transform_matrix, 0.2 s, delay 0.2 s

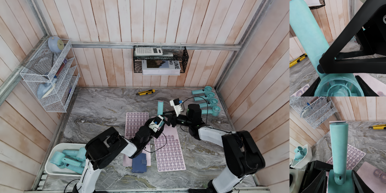R 385 -86 158, 44 86 -27, 71 -51 -48, 49. L 374 -73 114, 78 -62 -11, -63 -76 -16, 53. Camera -93 48 896, 64 -3 -76, -2 -100 3
right matrix: 0.550 0.710 0.440 0.385 -0.022 -0.514 0.858 -0.086 0.835 -0.481 -0.267 0.158; gripper: 0.049
left matrix: -0.018 -0.629 0.777 0.374 -0.192 -0.760 -0.621 -0.073 0.981 -0.161 -0.107 0.114; gripper: 0.053

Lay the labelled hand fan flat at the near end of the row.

right matrix: 0.533 0.718 0.447 0.398 -0.028 -0.514 0.858 -0.075 0.846 -0.470 -0.254 0.160
left matrix: -0.018 -0.629 0.777 0.374 -0.192 -0.760 -0.620 -0.073 0.981 -0.161 -0.107 0.114; gripper: 0.012
